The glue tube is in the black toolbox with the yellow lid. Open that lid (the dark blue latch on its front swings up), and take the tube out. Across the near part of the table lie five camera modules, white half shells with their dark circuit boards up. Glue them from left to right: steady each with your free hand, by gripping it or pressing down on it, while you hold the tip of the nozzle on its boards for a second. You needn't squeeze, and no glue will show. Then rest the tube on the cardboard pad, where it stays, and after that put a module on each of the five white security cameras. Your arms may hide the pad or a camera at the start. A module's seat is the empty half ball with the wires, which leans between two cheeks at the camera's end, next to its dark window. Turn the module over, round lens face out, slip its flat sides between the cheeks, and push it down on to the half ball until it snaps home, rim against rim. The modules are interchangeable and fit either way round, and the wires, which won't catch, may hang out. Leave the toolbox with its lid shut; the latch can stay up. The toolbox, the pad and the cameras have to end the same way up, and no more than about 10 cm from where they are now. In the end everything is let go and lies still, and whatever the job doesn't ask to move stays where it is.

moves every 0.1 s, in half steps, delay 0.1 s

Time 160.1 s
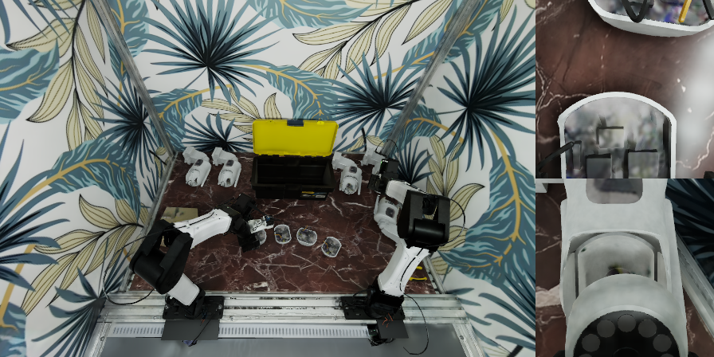C551 R630704404538574555588490453062 L485715342532594509532499405084

R504494528506494499490 L500508510
R504492528504494498490 L498502509
R504492525504494498490 L497502508
R503494522503494500490 L495504504
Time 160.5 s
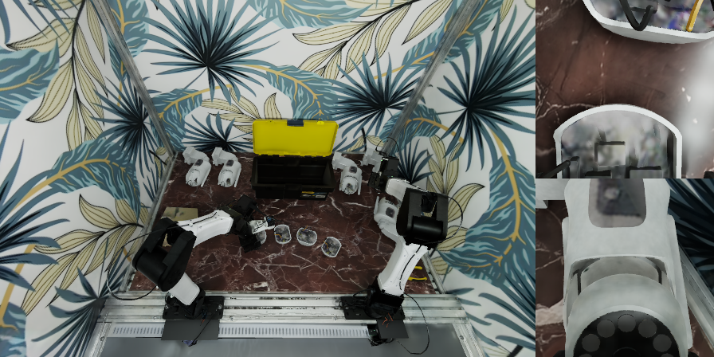C551 R631703408538573557588491453062 L486716343532594510532499405084

R504498521503494500490 L495504504
R504500515500494500490 L496504502
R498502509500494500490 L496502502
R495502504500494500490
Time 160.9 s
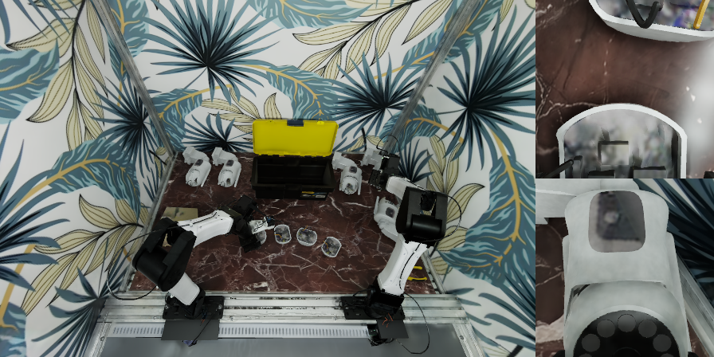C551 R633702411539572558588491453062 L486716343532594511532501405084

R493504502499494502490
R493504502499494502490
R493504502499494502490
R496504502
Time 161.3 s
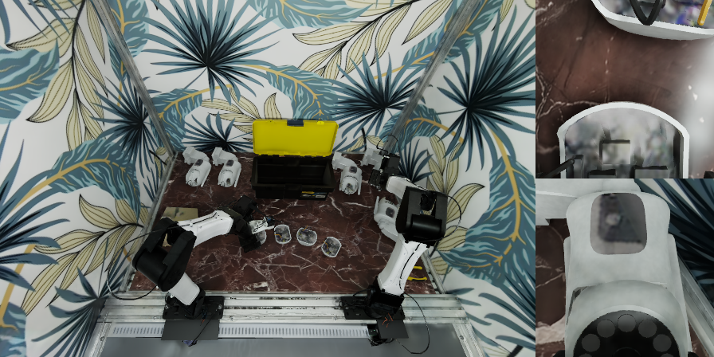C551 R632702411538572558588491453062 L486716343531594511532501405084

hold
hold
hold
R500500500500500500514 L500500500498500499465
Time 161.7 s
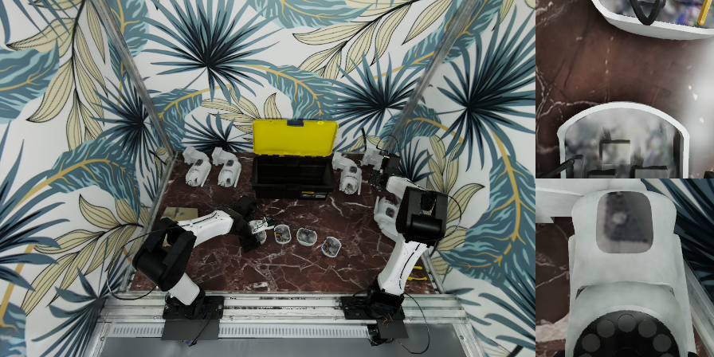C551 R632702411537572559589491455062 L486716343531594511532501405085

R500500500500500500511 L500500500498500499465
R500500500500500500508 L501500498498502499482
L504500498498502499489
L504498498498502499489
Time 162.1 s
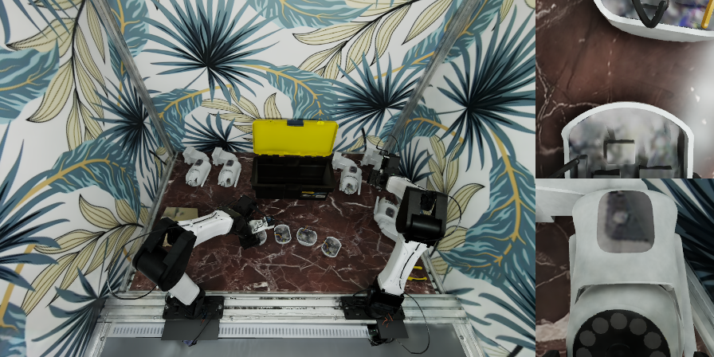C551 R632703411536572559589491455073 L486716344531594512532501405062

L503498500498502499489
L501498498
hold
R500502497 L500500493494502501490
R499504494497500500500 L497502488493502502490
R492482491 L497476488494502501490
R485460486500498500500 L497450490498502499490
R488450483 L497432490
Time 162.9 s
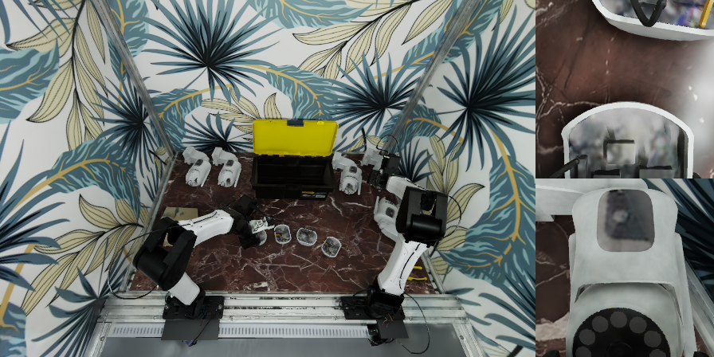C551 R632703411536573558589491455073 L485716343531595510532499405062

R490436480502498501500 L501418498
R492446487 L504426505508500496490
R492462491 L504442508505500496490
R493480492499500502500 L501458506
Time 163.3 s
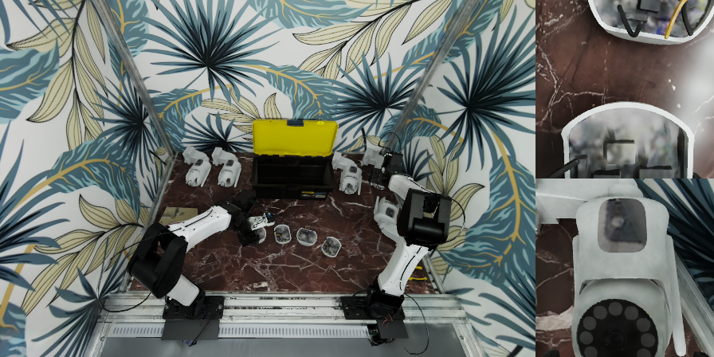C551 R631698410536573558589492456073 L485708342531595509532498405062

R493490490 L504462508
R494490491 L506460509508500496490
R495490494 L506462512508500496490
R495488494 L506468512508500496490
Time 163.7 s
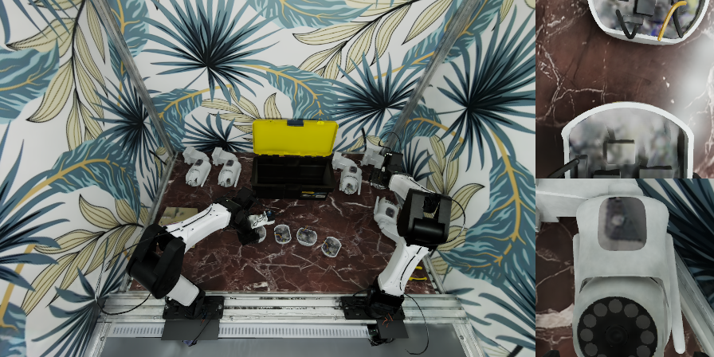C551 R631698409536574557589491456073 L485705342530595507532497405062

R495488494 L506470512509500494490
R495488494 L507472510509500494490
R495490494 L507474510509500494490
R495488494 L507474510509500494490
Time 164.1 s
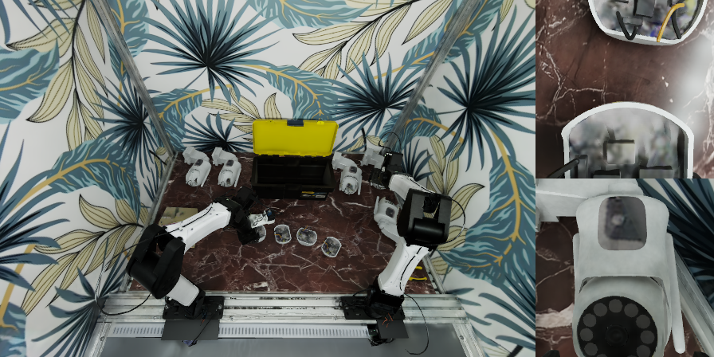C551 R631698409535574557589491456073 L485705342530595507532497405062

R496488495 L506476512509500494490
R495490496 L506482509508500496490
R497496498 L504490505
R497504498
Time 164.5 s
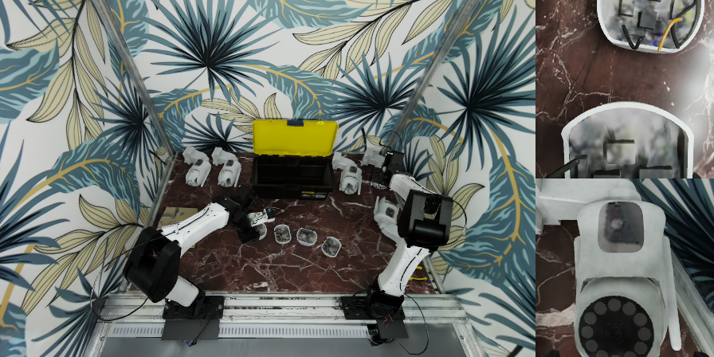C551 R631696409536573558589492456073 L486702343532594510532500405062

R498508496
R498508496
R500508497
R500506497
hold
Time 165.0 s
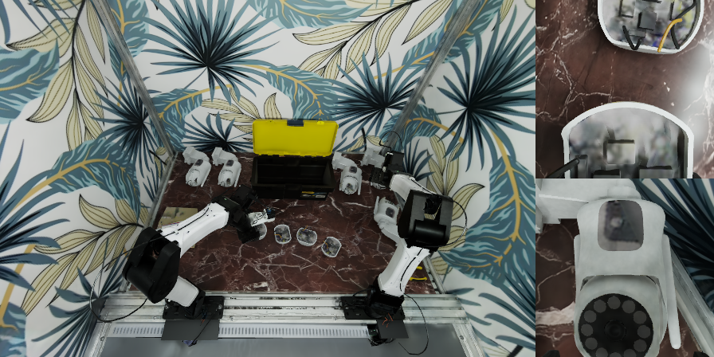C551 R631696408536573558589492456073 L486701343532594510532500405062

hold
hold
hold
hold
R500500500498500499460
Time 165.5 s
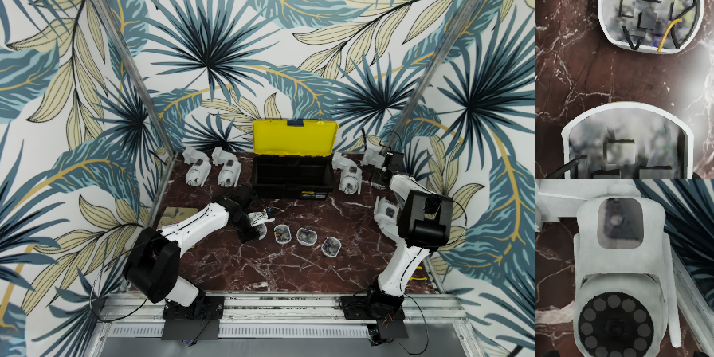C551 R631696408535574558589492456073 L486701343532594510532500405062

R500502500498500499460
R504504511498500499460
R509504522498500499467
R513508530501500498476
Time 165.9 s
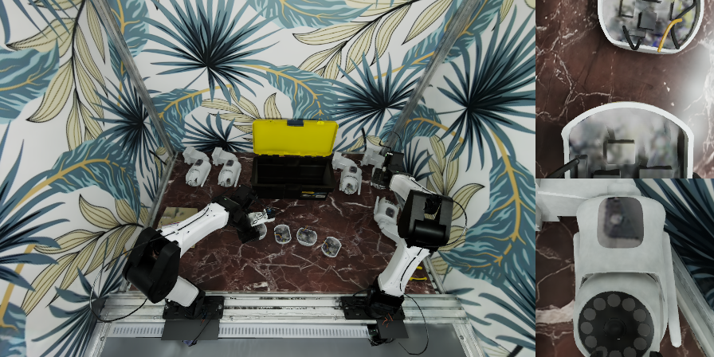C551 R631696408535574557589492456014 L486701343532594510532500405062

R515512534
R511524526
R510524523
R512522521
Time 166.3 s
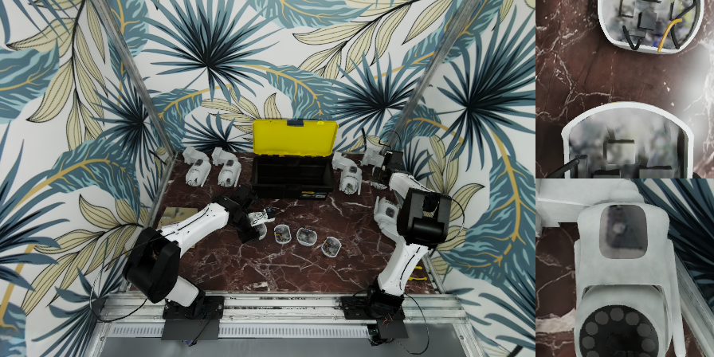C551 R631698410535574557589492456000 L486701343532594510532500405062

R512520521501498498500
R512530514497500500500
R512542507492500501500
R512536507494500501500
